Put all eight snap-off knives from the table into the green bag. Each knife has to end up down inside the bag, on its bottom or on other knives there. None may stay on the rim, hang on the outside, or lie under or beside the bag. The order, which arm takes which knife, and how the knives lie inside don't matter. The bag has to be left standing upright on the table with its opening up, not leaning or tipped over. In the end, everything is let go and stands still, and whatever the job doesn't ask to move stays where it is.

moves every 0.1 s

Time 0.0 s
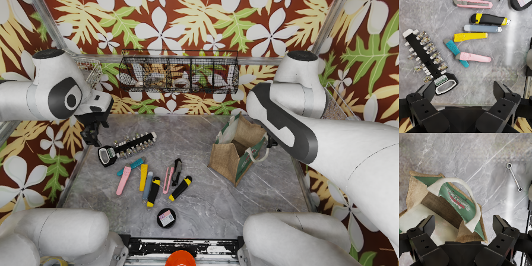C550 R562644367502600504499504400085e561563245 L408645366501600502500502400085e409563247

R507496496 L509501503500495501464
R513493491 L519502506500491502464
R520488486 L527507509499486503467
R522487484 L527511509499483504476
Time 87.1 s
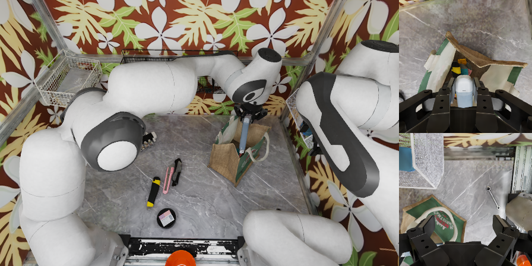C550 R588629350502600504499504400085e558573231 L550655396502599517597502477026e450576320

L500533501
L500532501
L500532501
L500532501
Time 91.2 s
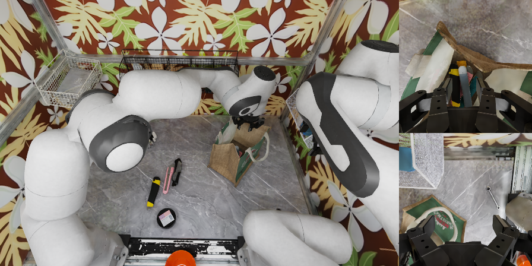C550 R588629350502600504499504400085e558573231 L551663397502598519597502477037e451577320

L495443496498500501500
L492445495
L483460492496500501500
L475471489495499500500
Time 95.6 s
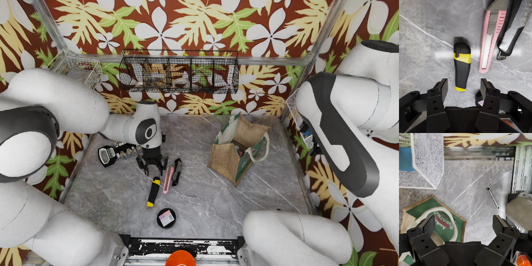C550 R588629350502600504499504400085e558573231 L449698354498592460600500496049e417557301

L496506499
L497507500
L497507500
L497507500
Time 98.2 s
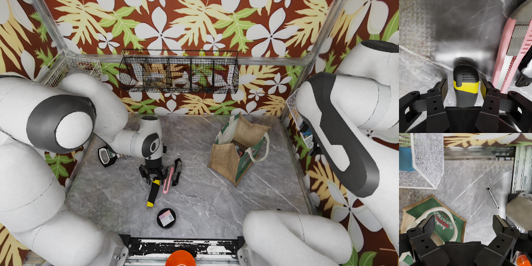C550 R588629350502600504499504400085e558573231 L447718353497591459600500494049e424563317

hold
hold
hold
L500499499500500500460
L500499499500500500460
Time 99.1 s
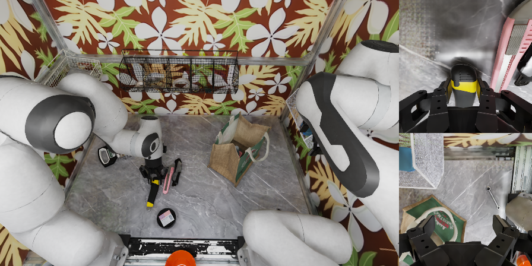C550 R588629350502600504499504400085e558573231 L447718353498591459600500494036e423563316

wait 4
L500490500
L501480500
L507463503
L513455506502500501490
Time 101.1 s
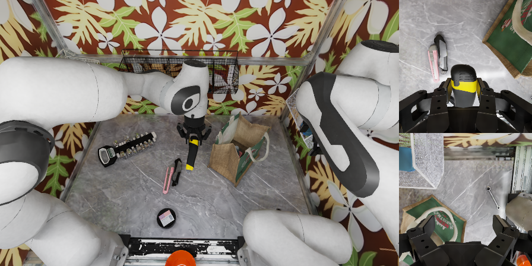C550 R588629350502600504499504400085e558573231 L496659372498599488599501488036e422557296

L540469517507502500490
L540471517507502500490
L534477515506501501490
L529481513505500501490
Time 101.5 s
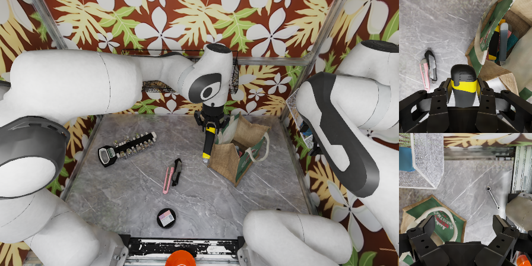C550 R588629350502600504499504400085e558573231 L512648378498600498599502486036e427559301

L525483512504500500490
L527483512504501500490
L528484512504501501490
L528485512504500501490
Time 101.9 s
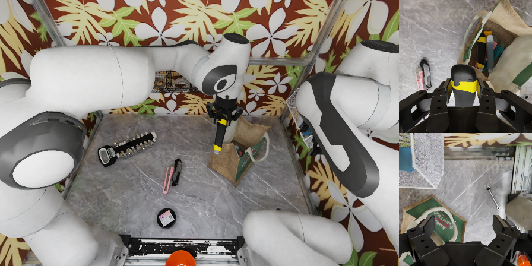C550 R588629350502600504499504400085e558573231 L524641383499600504599502485036e432561306

L528485512504500500490
L528485512503500500490
L529486512503500500490
L528488512503500501490
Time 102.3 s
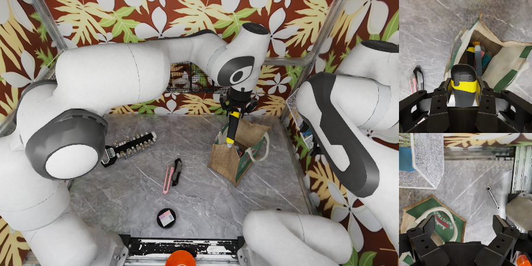C550 R588629350502600504499504400085e558573231 L535635388499600508599502485036e438566311

L516494507
L510496505
L509496505501500500490
L512495506
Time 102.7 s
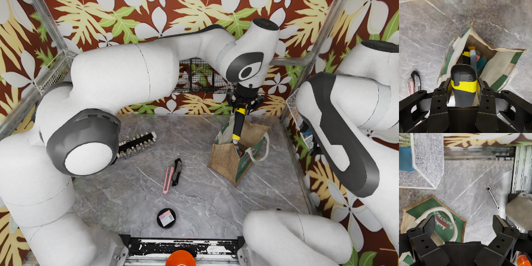C550 R588629350502600504499504400085e558573231 L540633390499600510599502485036e442569314

L512497504502500500490
L511497505
L511497505
L510498505
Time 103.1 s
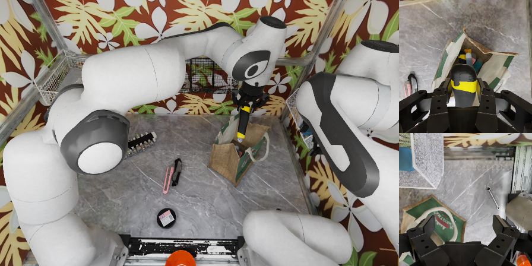C550 R588629350502600504499504400085e558573231 L545632391500599511599502484036e446572316

L509499504
L507499503
L507499503
L507499504
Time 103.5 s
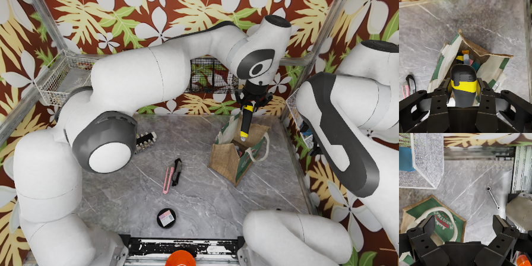C550 R588629350502600504499504400085e558573231 L548632392500599511599502484036e448574318

L507499504
L505499503
L502499501
hold
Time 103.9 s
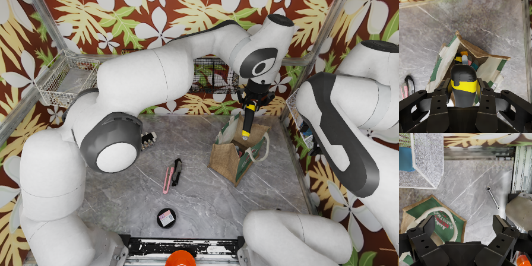C550 R588629350502600504499504400085e558573231 L549632393500599511599502484036e450576319

hold
hold
L500510500
L499520500
L500531501
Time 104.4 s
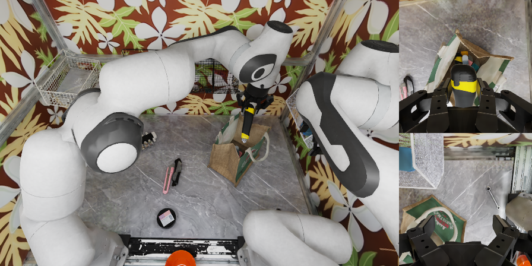C550 R588629350502600504499504400085e558573231 L549638393499599511599503485036e450576319

L499533501501501500490
L499533500
L500533500
L500533501
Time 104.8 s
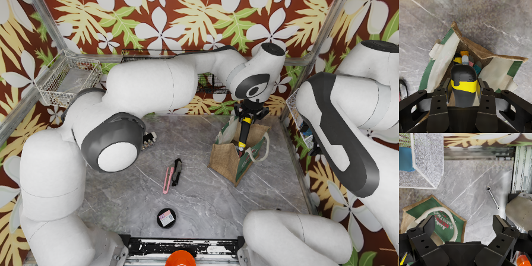C550 R588629350502600504499504400085e558573231 L549652393499599511599503484036e450576320

L500533501
L500534501
L500533501
L501534501
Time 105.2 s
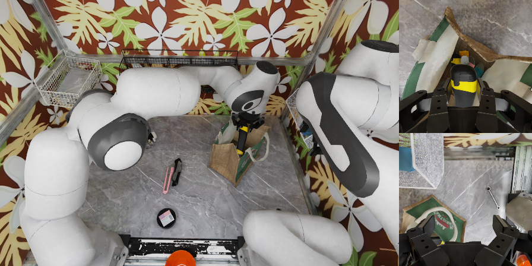C550 R588629350502600504499504400085e558573231 L549666393499599511599503484036e451578322

L501534501
L501534500
L500533500
L500529500
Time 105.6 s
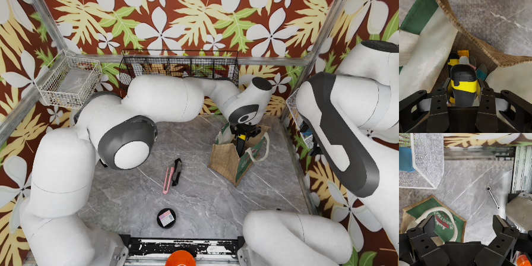C550 R588629350502600504499504400085e558573231 L549680393499599511599503484036e453582324

L501525501
L501513501
L501508501
L500507501
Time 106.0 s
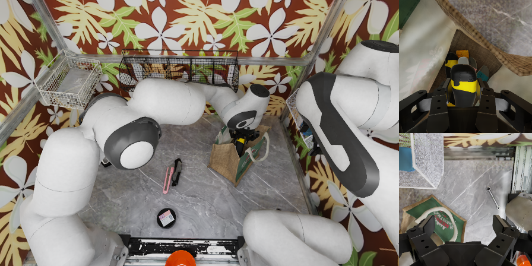C550 R588629350502600504499504400085e558573231 L549686393499599511599503484036e455584325

L500512501
L501514500
L501512500
L501508500
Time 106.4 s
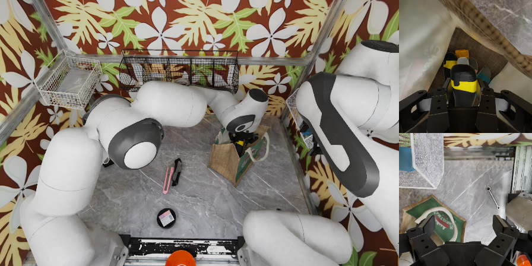C550 R588629350502600504499504400085e558573231 L549691393499599511599503484036e456585326

L500507501
L501507501
L500508500
L501509500
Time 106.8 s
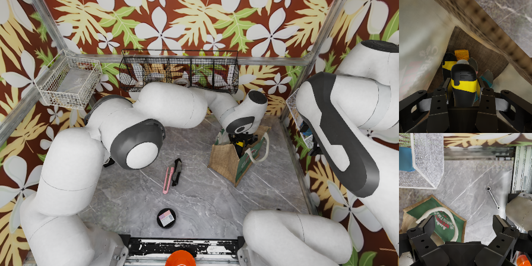C550 R588629350502600504499504400085e558573231 L549693393499599511599503484036e456586326

L500507500
L500503501501500500514
L500500501501500500511
L500500501500500500511
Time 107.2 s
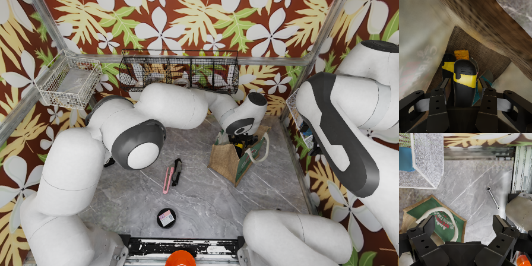C550 R588629350502600504499504400085e558573231 L549694393499599512599503484044e457586326

L500500500500500500506
hold
hold
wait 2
L500490500
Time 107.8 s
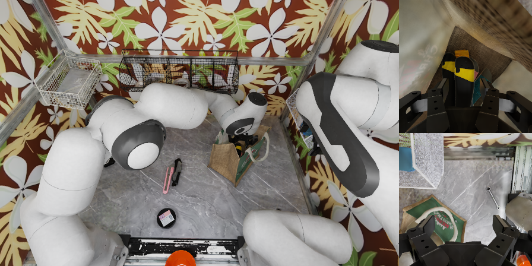C550 R588629350502600504499504400085e558573231 L549694393499599512599503484047e456586326

L500479500
L500459500
L500449499
L500450499
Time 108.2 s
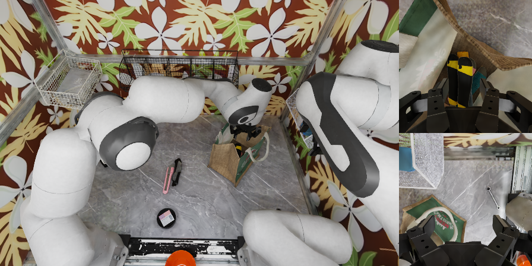C550 R588629350502600504499504400085e558573231 L549677393499599512599503484047e453581323

L500457499
L500455499
L499446498
L496443496499504500500
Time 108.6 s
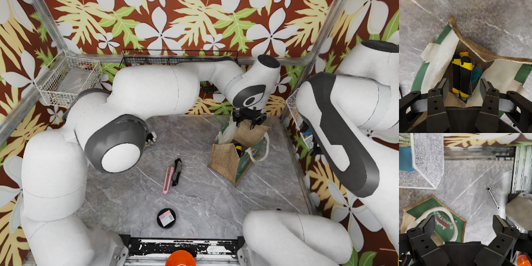C550 R588629350502600504499504400085e558573231 L549655393499599512598503483047e450576319

L494451495499509500500
L487466493499514500500
L481473491499518500500
L475485487499518500500
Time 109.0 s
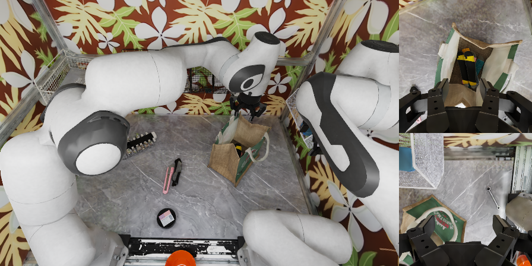C550 R588629350502600504499504400085e558573231 L543640390501599511592503461047e443570315

L473495485499518500500
L474505485499519500494
L476507486499519500494
L477507488499518500500
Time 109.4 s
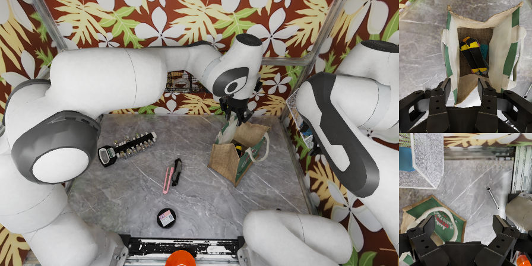C550 R588629350502600504499504400085e558573231 L532641384503600509577503436041e435563308

L478508488499518499500
L479510489499518499500
L480511489500519500500
L482511489500519500500
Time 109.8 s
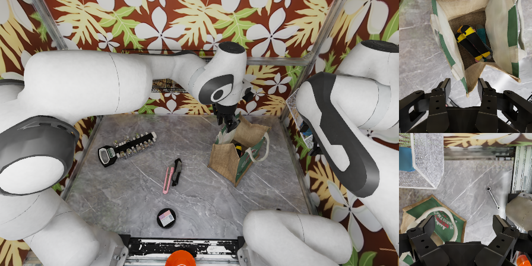C550 R588629350502600504499504400085e558573231 L524646380505600506556502417041e429559302

L483510489499518500500
L481510490499518500500
L482511491500519500500
L483511490500519500500
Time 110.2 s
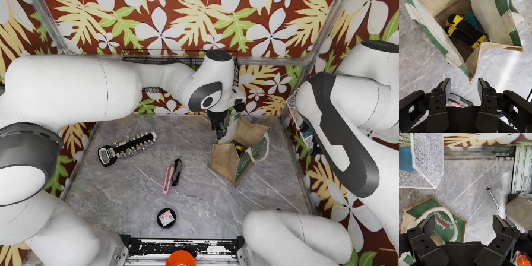C550 R588629350502600504499504400085e558573231 L516650376506600504530502405041e425557297

L483511490500518500500
L483511492500518500500
L483512492500518500500
L484512491499519500500
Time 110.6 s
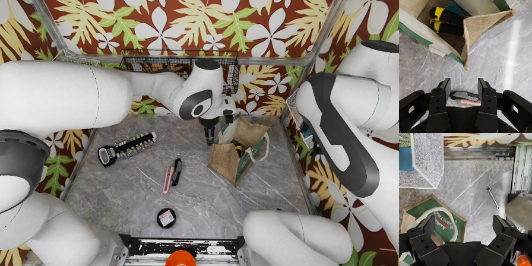C550 R588629350502600504499504400085e558573231 L509655372506600502502501400041e422556293

L484511491500519500500
L484511492500518500500
L483512492500518500500
L484513492500518501500
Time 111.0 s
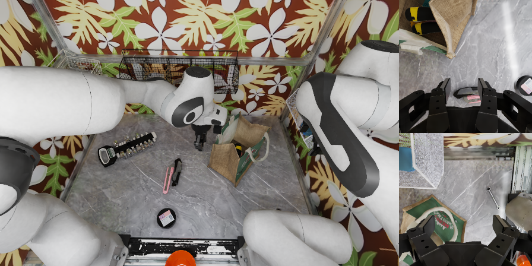C550 R588629350502600504499504400085e558573231 L502660368505600499473501404041e419555290

L484512492500518501500
L484512491501519500500
L484512492501519500500
L484513491500518500500
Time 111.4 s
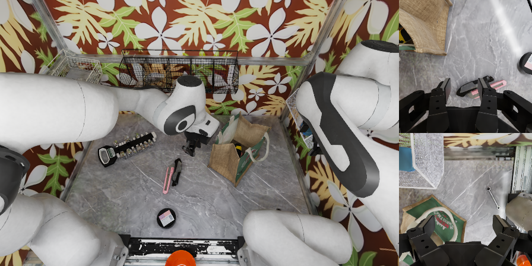C550 R588629350502600504499504400085e558573231 L495666365503600499447501415041e417555287

L485513491500518500500
L484513492500518500500
L483514491501519500500
L484515491501519500500
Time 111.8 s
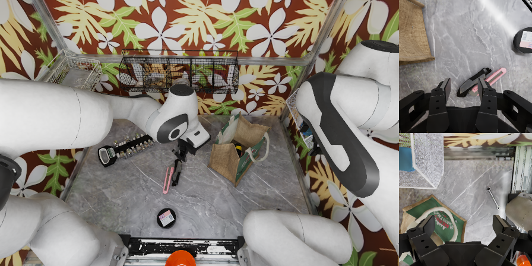C550 R588629350502600504499504400085e558573231 L488671361502600498425500434041e415555285

L484515491501518500500
L483515491501518501500
L483515492501519501500
L482516491501519500500
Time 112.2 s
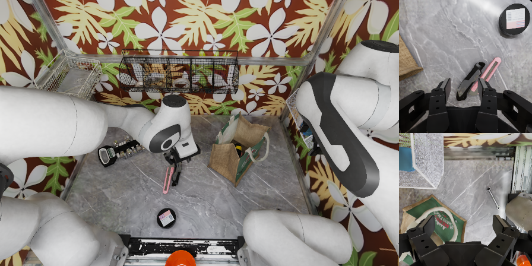C550 R588629350502600504499504400085e558573231 L481678358501600498410500457041e413555283

L482517491501518500500
L481518490501518500500
L481519490501519500500
L479521490501519500500
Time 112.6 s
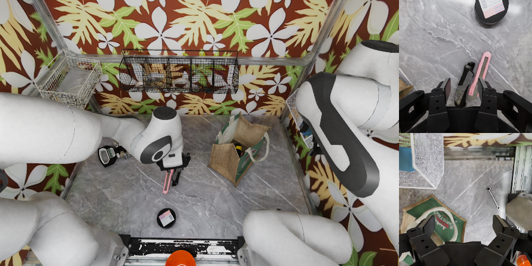C550 R588629350502600504499504400085e558573231 L473686353500600499401500485041e411554282

L478523490501518500500
L481521490501515500500
L484518492501512500500
L492510496501507500500
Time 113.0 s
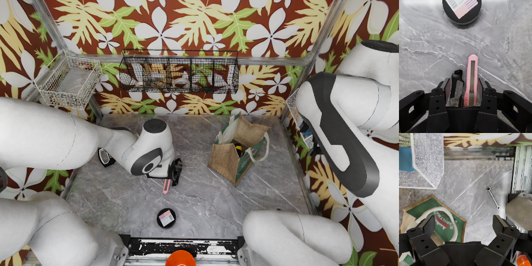C550 R588629350502600504499504400085e558573231 L466694349500600500400500505041e410554282

L495507498501504500500
L496507498500504500500
L493510497
L493510497
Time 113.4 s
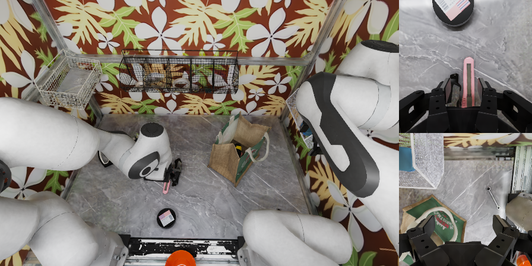C550 R588629350502600504499504400085e558573231 L463697348499600500400499509041e411554283

L497505499
L498505499
L497506499
L496507498
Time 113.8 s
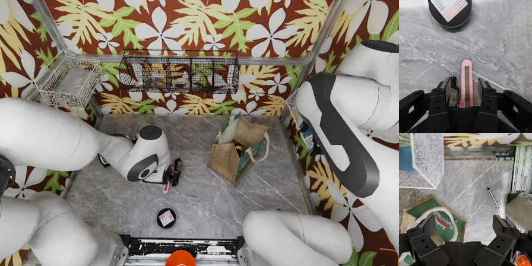C550 R588629350502600504499504400085e558573231 L462700347500600500400500509041e412554285

L496507499
L497506500
L497508500
L498505500
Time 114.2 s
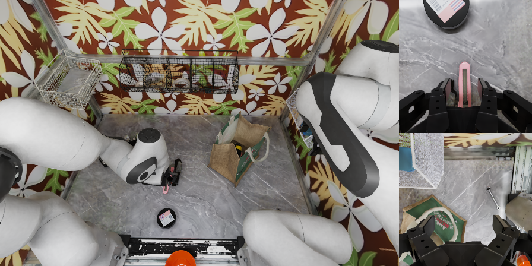C550 R588629350502600504499504400085e558573231 L461702347500600500400500509041e413555286

L499502501
hold
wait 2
L500509500
L500517499
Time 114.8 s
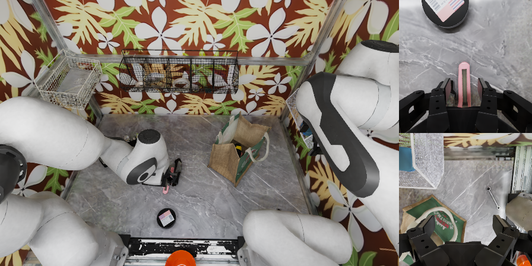C550 R588629350502600504499504400085e558573231 L460704347500600500400500509041e414555288

L500521499500499500500
L501517500
L501511500501499500500
L501511500
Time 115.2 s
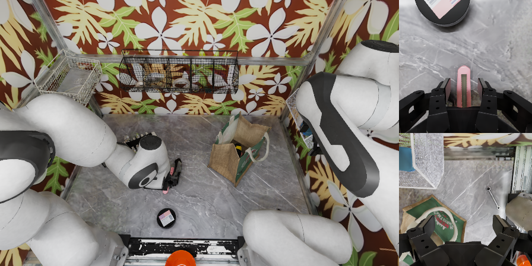C550 R588629350502600504499504400085e558573231 L460711346500600500400500508041e420556296

L500511500
L500512500
L501506501
L501505501
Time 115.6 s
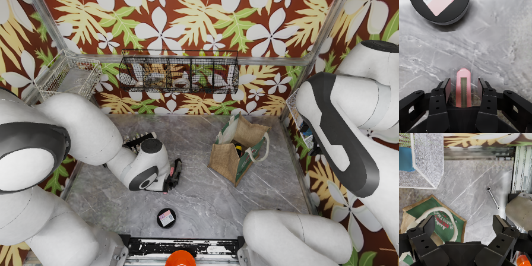C550 R588629350502600504499504400085e558573231 L460715347500600500400500508041e423558300

L501506500
L500508499
L501508500
L501507501
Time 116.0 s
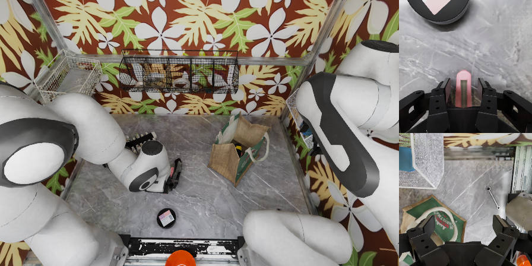C550 R588629350502600504499504400085e558573231 L460717346500600500400500508041e424559303

L500507501
L500505501
hold
hold
